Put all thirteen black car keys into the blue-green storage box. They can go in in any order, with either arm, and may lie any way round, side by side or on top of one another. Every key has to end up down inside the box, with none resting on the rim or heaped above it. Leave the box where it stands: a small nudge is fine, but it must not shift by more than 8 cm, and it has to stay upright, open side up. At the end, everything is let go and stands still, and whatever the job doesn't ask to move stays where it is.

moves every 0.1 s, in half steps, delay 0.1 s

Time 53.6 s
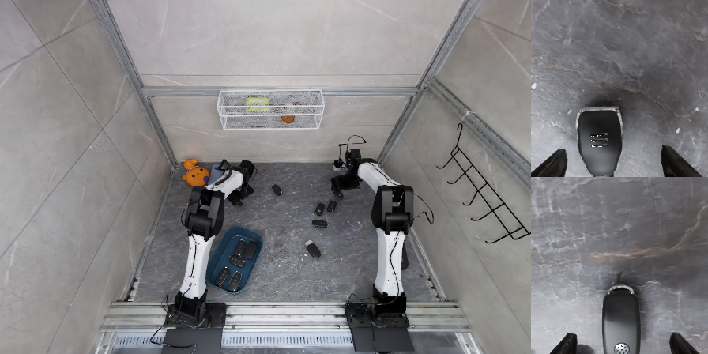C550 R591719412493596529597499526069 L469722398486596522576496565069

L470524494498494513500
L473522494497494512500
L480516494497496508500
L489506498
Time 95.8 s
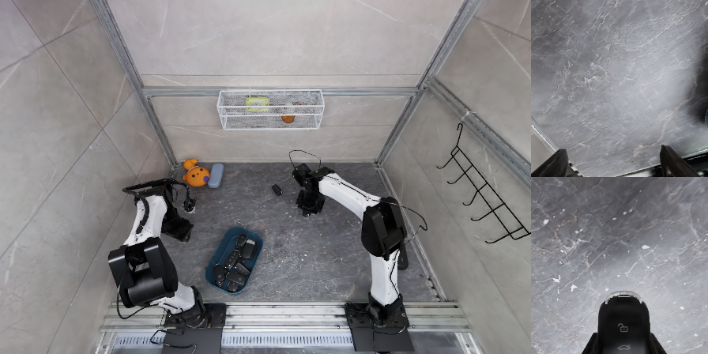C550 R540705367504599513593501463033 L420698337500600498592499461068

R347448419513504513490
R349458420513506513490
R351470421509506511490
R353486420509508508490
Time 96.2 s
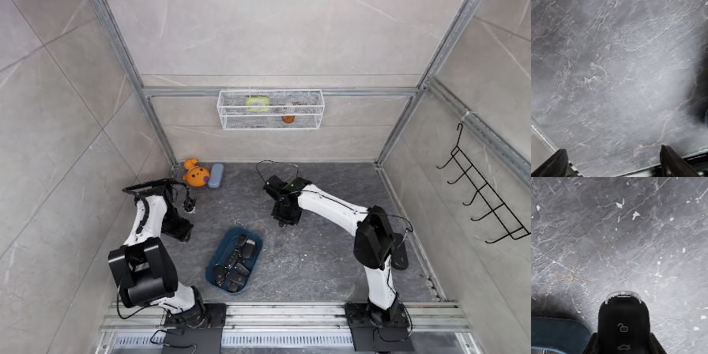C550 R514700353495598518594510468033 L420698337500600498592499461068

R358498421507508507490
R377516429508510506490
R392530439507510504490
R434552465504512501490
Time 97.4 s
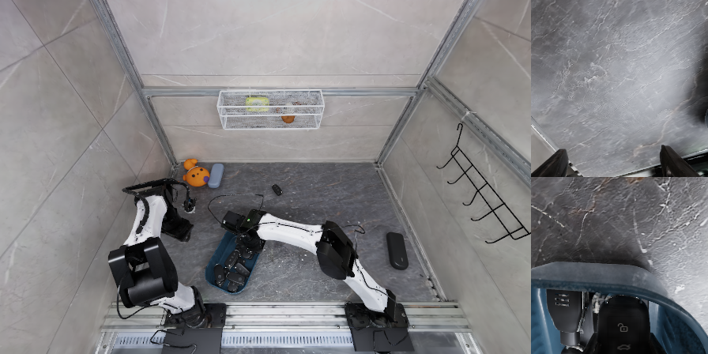C550 R487717337494598518594512467033 L420698337500600498592499461068

R501496506506504499490
R499496504
R498496503
R497496501
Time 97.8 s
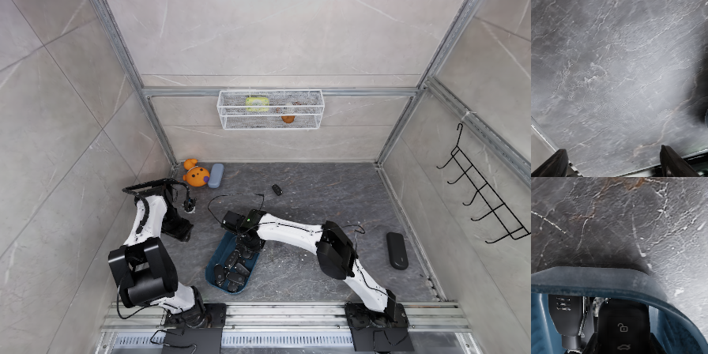C550 R487716338495598520593512465033 L420697337500600498592499461068

R496498499
R497498498
R495498497
R497496498
R497496498
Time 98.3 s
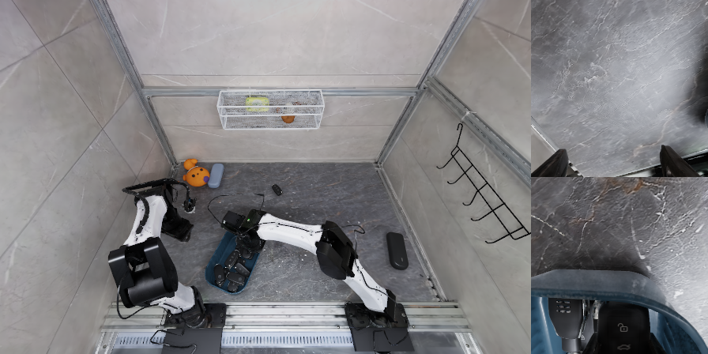C550 R487716338495598521593512465033 L420697337500600498592499461068

hold
hold
hold
R501498498499500502514
R500496500499500502510
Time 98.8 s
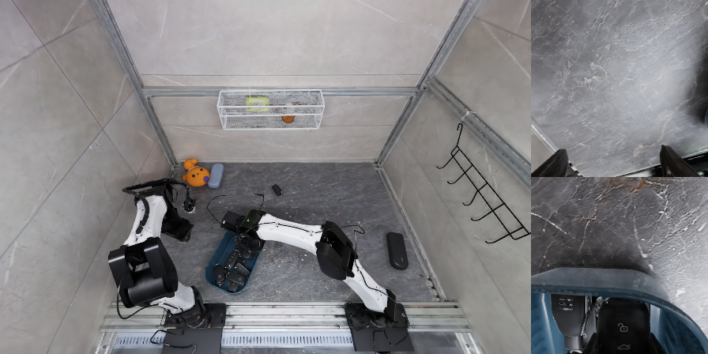C550 R487716338495598521593512465034 L420697337500600498592499461068

R500468500501500503508
R500440500501498506500
R504404515508492510525
R514378526512484511525
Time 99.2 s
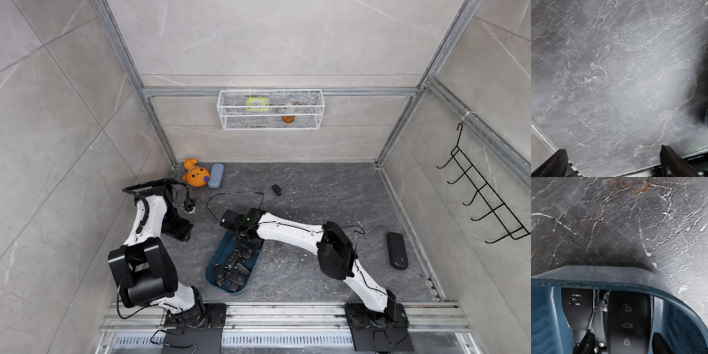C550 R486712338493597522593514466055 L420697337500600498592499461068

R536380572520472509513
R551390614527462506500
R568424657533452501500
R571456673538442494500
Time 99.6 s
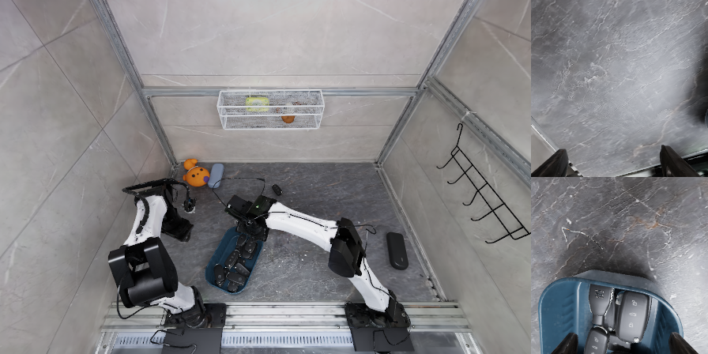C550 R491699351487595529596520480067 L420697337500600498592499461068

R565476672543432490500
R555478665547426491500
R546480664552424494500
R541480668555426496500
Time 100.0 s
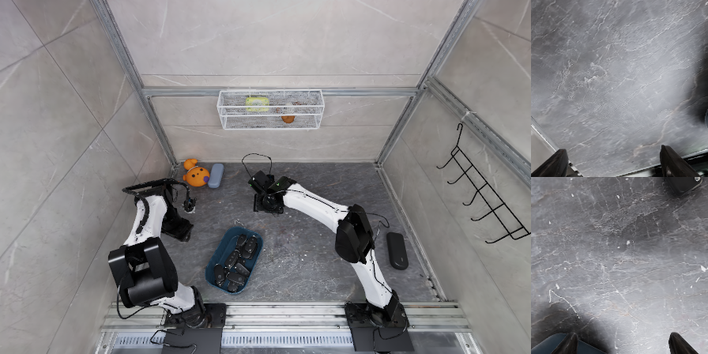C550 R504701378484591539599512511067 L420697337500600498592499461068

R535496666554430498500
R529514664556434499500
R521556644547444498500
R517600625537454496500
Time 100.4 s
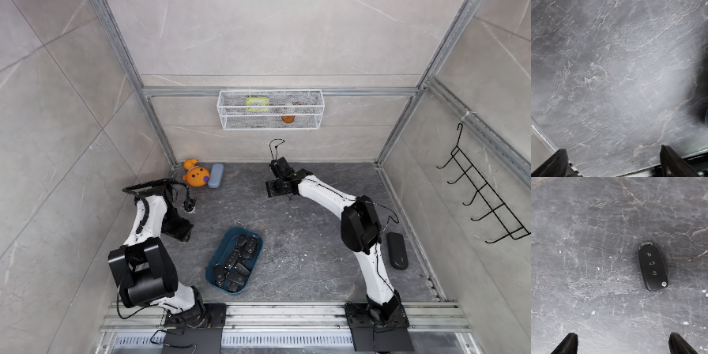C550 R513703403475581554592504538067 L420697337500600498592499461068

R505614590523468498500
R497602565515476503500
R491566542514484507500
R487540530513488509500
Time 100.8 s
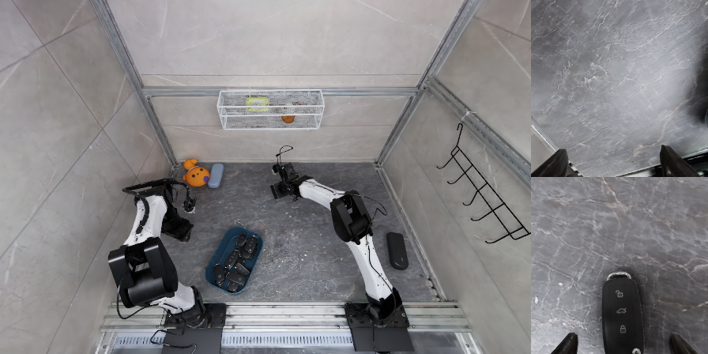C550 R516724413473580554588498548067 L420697337500600498592499461068

R487512523512492511500
R490504518510492509500
R495504511507494507500
R496506507504494505500
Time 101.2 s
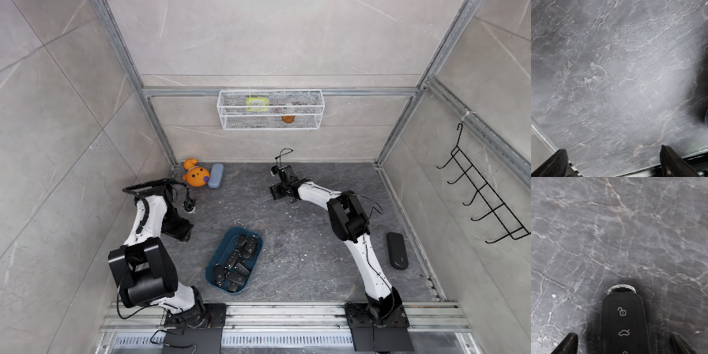C550 R514724415470577557587497549067 L420697337500600498592499461068

R498508506501496506500
R498506506501496506500
R499508504502496504500
R502506504
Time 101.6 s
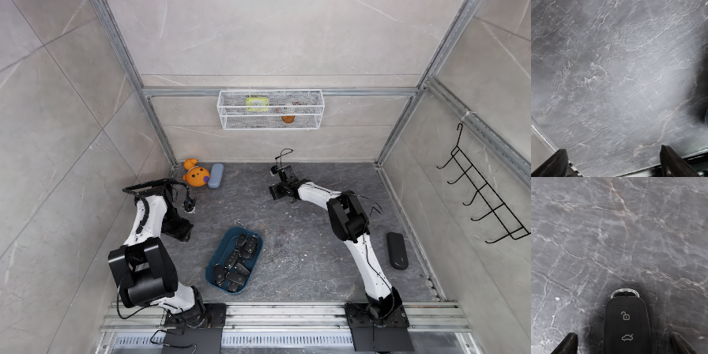C550 R514724415468576557586498551067 L420697337500600498592499461068

R503506502
hold
hold
hold
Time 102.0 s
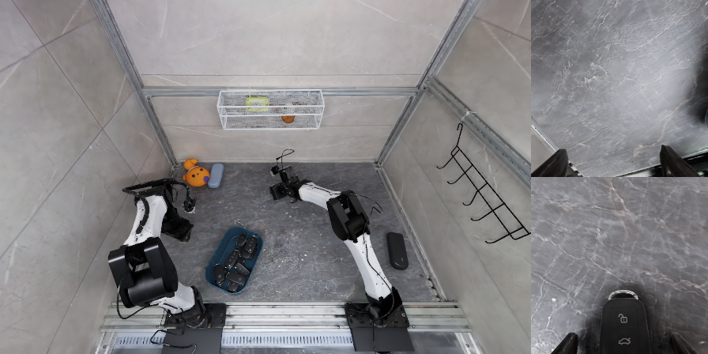C550 R514725416467575557586499551067 L420697337500600498592499461068

hold
hold
R501500498500500500460
R501500498500500500460
R500498500500500500464
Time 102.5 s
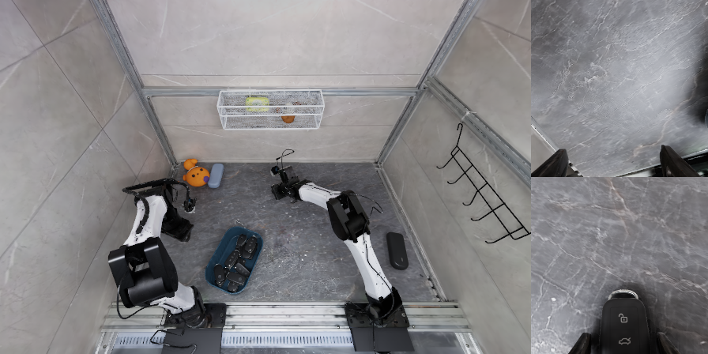C550 R514726416467575557586499552034 L420697337500600498592499461068

R500498500500500500479
R500498500500500500480
R500498500500500500480
R497468493
R496440485
R482402452498496499490
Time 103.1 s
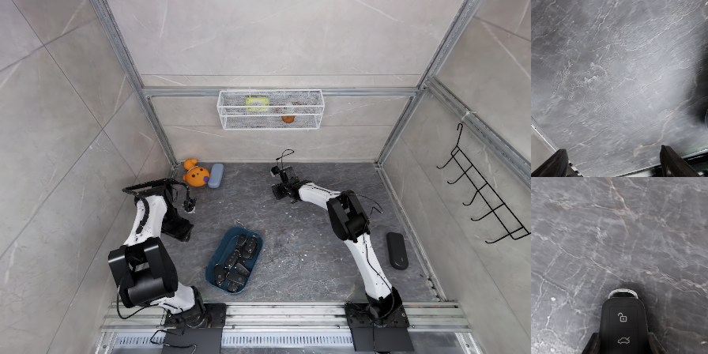C550 R514726415467576557586499552034 L420697337500600498592499461068

R471366418497492498490
R450346384498484496490
R431344362502476497490
R428376345499470494490
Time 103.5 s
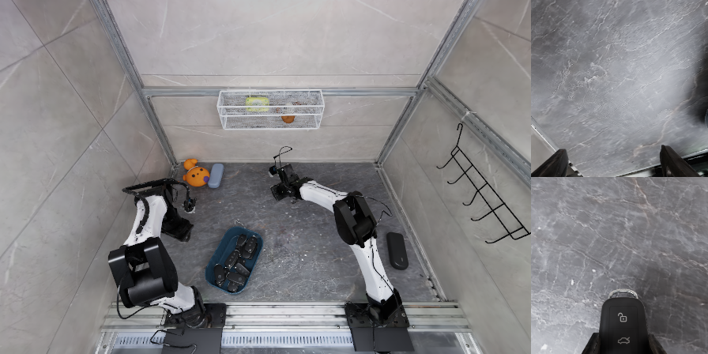C550 R508710401465578551581499558034 L420697337500600498592499461068

R439414336494468491490
R445444335492466490490
R449458333492464490490
R444460332496464492490
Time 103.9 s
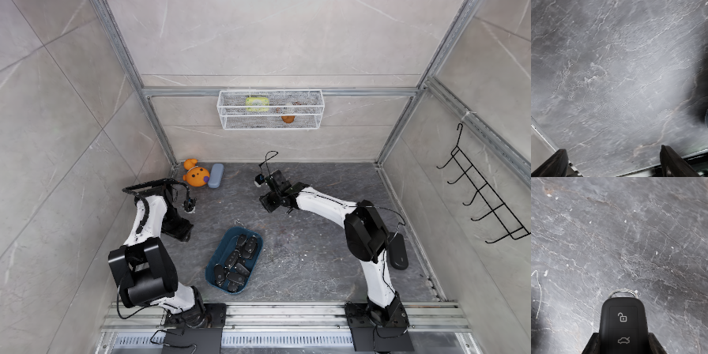C550 R497703376460582540569498572033 L420697337500600498592499461068

R442458333496462495490
R439462333498464499490
R440466334499466502490
R443480338499470502490
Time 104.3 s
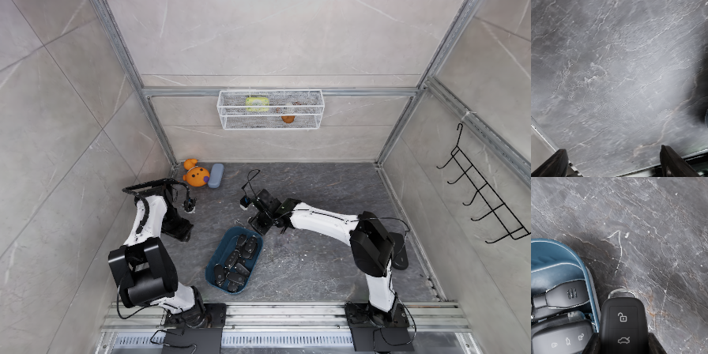C550 R487703349457585529552498585033 L420697337500600498592499461068

R442488343499474504490
R449498362501486506490
R452502378502496508490
R459508414504504512490
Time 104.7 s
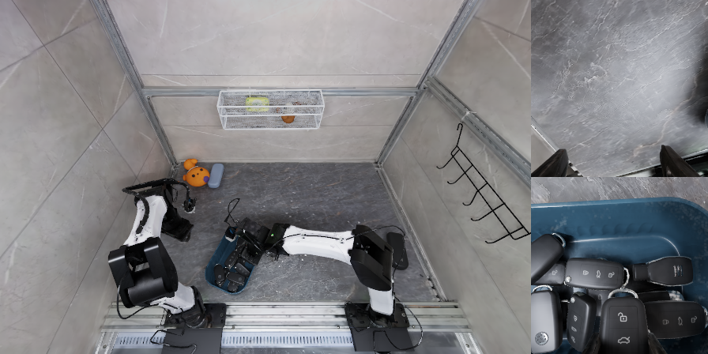C550 R479709323456588519538499593033 L420697337500600498592499461068

R464518442505508513490
R475526476505510511490
R482528495504510508490
R486518503504508508490
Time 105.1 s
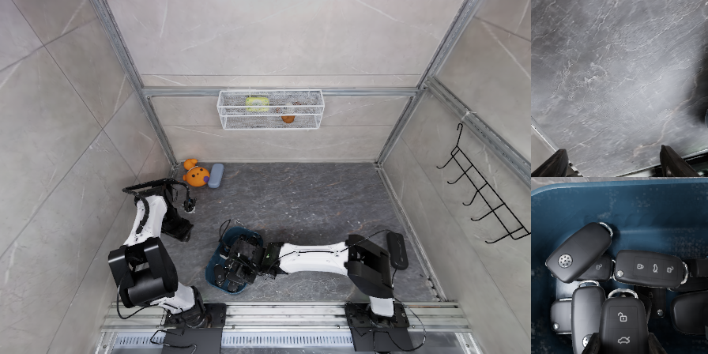C550 R475714315454586520539499592033 L420697337500600498592499461068

R489504502504506508490
R487492501503504507490
R487486501503504507490
R488488499504504505490
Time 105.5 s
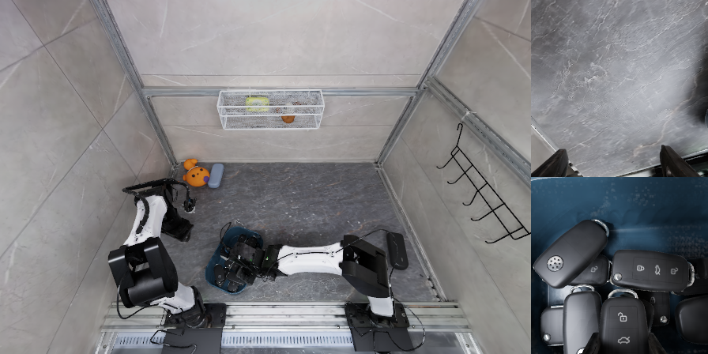C550 R475716315453586521540499592033 L420697337500600498592499461068

R490488501502504504490
R491490499
R492490497
R493490500
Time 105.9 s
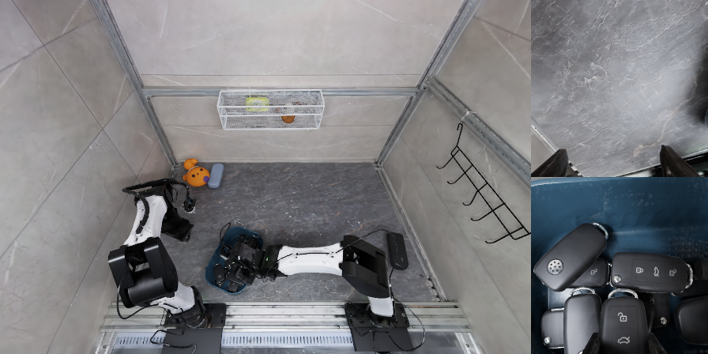C550 R475716315453585522541499591033 L420697337500600498592499461068

R493490500
R494492501
R497494501
hold
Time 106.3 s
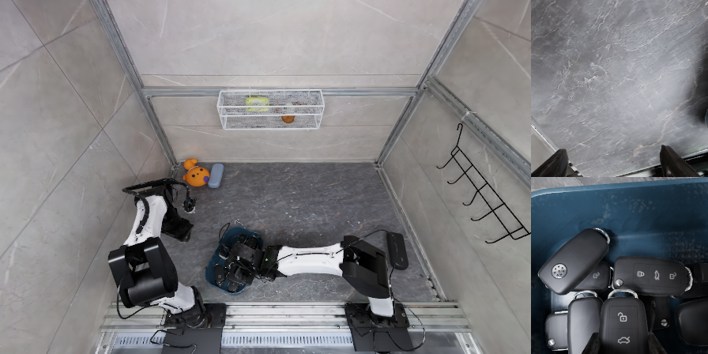C550 R474715316452585523542499591033 L420697337500600498592499461068

hold
R500498500500500500514
R500496500500500500510
R506472499501500498508
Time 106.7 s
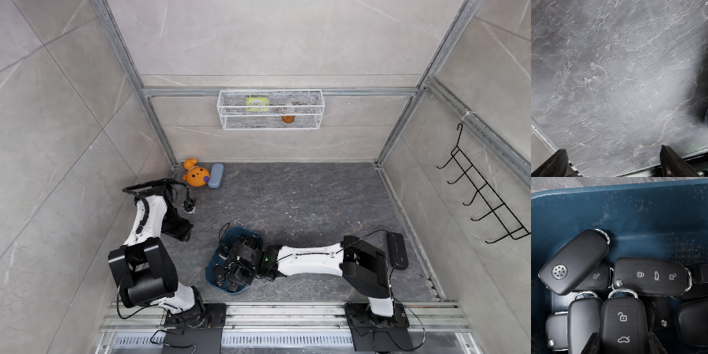C550 R474714316452585523542499591044 L420697337500600498592499461068

R516448498499500497500
R555418494492500480525
R592390489485500468525
R637396486478500451513
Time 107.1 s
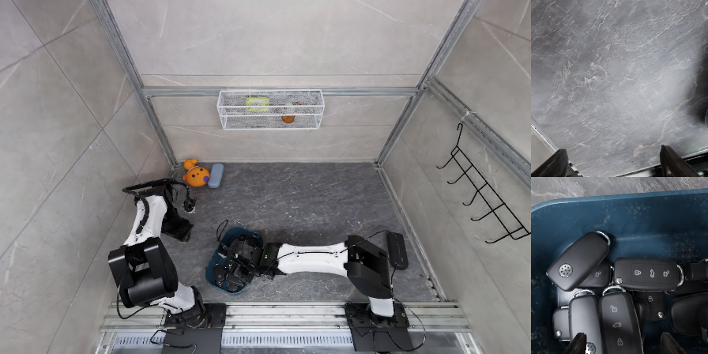C550 R476706315456587522542498591067 L420697337500600498592499461068

R675424483469498435500
R709478479465498423500
R725514471461498418500
R716524462467496432500
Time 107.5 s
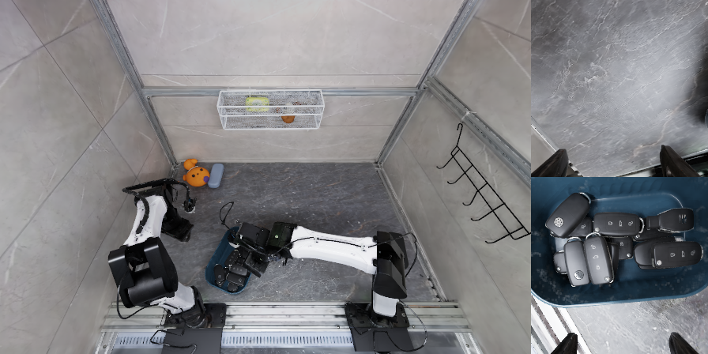C550 R497695316480597512543498590068 L420697337500600498592499461068

R695518461473494450500
R658516466480494469500
R620514475487494484500
R576510481490496491500
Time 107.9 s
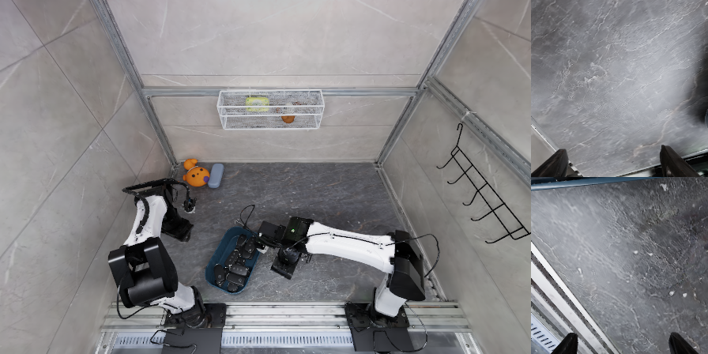C550 R520698313498600504542497591068 L420697337500600498592499461068

R546508485491496492500
R525504488493496496500
R524504490493498496500
R524504490493498496500
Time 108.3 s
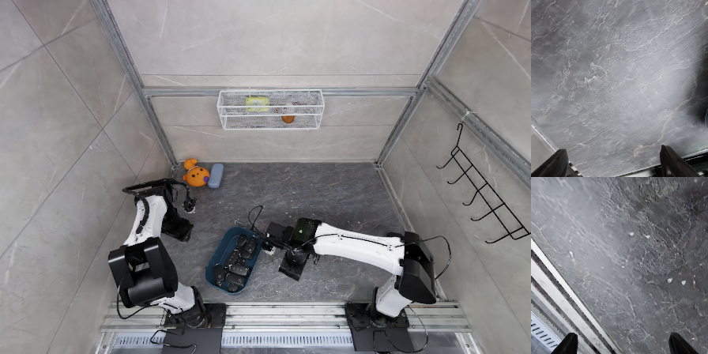C550 R523699312499600504542497591068 L420697337500600498592499461068

R525504488492498494500
R521502490493498496500
R514498493
R512498493
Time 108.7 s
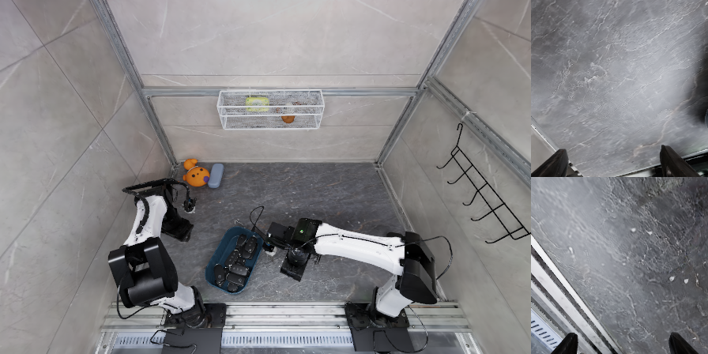C550 R525699311500600502541499591068 L420697337500600498592499461068

R508498496
R506500499
hold
hold
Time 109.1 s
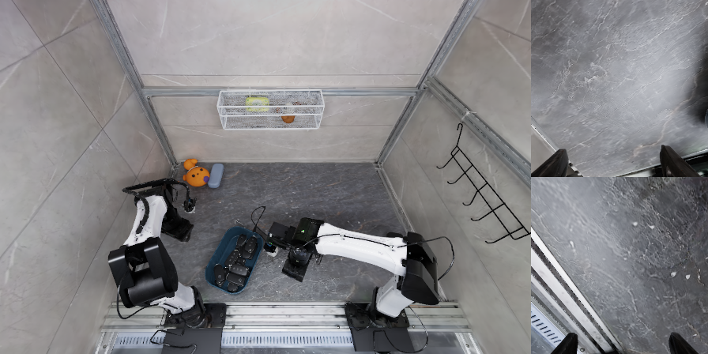C550 R526699311501600500540499591068 L420697337500600498592499461068

hold
hold
hold
hold
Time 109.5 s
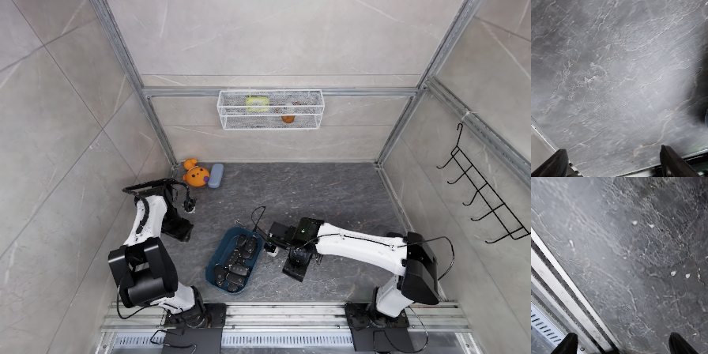C550 R526699311501600500540499591068 L420697337500600498592499461068

hold
hold
hold
hold
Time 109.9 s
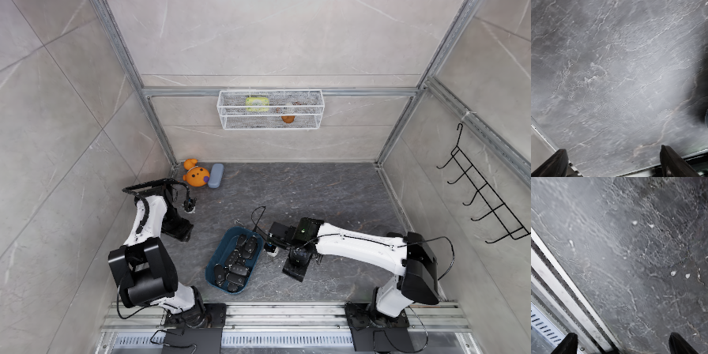C550 R526699311501600500540499591068 L420697337500600498592499461068

hold
hold
hold
hold
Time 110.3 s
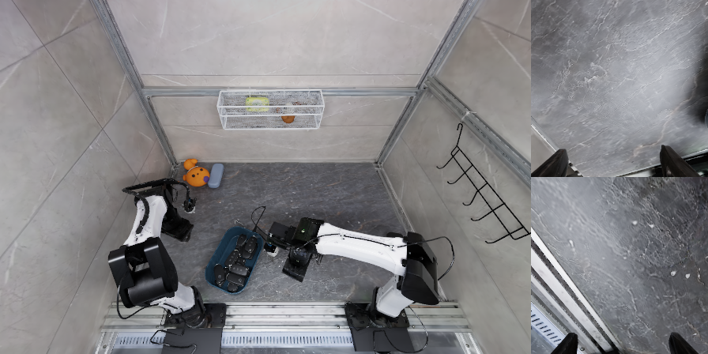C550 R526699311501600500540499591068 L420697337500600498592499461068

done
